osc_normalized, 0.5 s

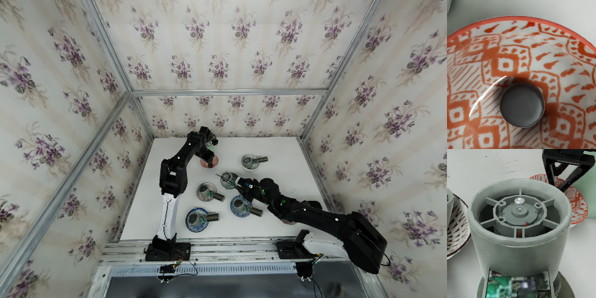R 262 -30 172, 61 70 -37, 79 -51 34, 36. L 478 142 93, 17 -15 -97, -63 -78 1, 48. Camera -122 58 896, 65 -2 -76, -2 -100 1

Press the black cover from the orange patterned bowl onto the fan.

[-0.001, -0.001, -0.004, -0.002, 0.004, 0.000, 1.00, 0.037, -0.024, -0.186, 0.000, 0.000, 0.000, -0.05]
